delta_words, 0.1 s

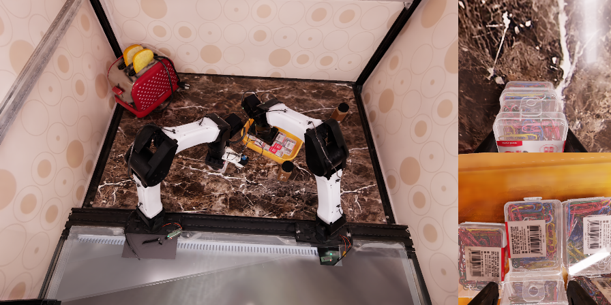R 162 872 547, 16 96 22, 83 -1 -55, 59. L -25 871 431, -1 100 0, -29 0 -96, 49. Camera 917, 2 88 48, 100 -2 0

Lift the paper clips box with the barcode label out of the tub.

R tipaway 0 close 3 L right 0 close 10
